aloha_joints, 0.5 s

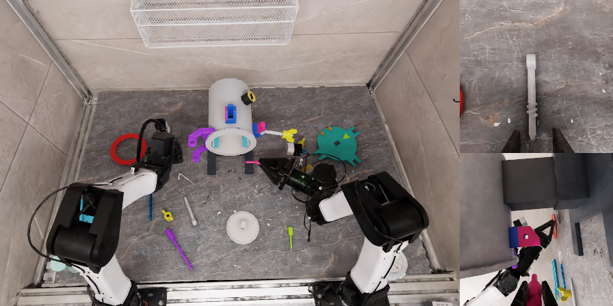R joints 16 115 30 82 -42 92, 368 -85 106, 53 85 -5, -9 0 -100, 13. L joints -14 110 55 11 -15 -14, 473 224 39, 73 6 -68, 9 -100 1, 26. Camera 33 30 838, 45 -2 -89, -4 -100 0
[-0.236, 1.921, 0.965, 0.188, -0.255, -0.237, 0.28, 0.284, 2.005, 0.516, 1.438, -0.735, 1.609, 0.14]

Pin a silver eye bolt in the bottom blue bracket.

[-0.231, 1.946, 0.984, 0.234, -0.288, -0.229, 0.30, 0.267, 2.042, 0.577, 1.407, -0.780, 1.605, 0.00]
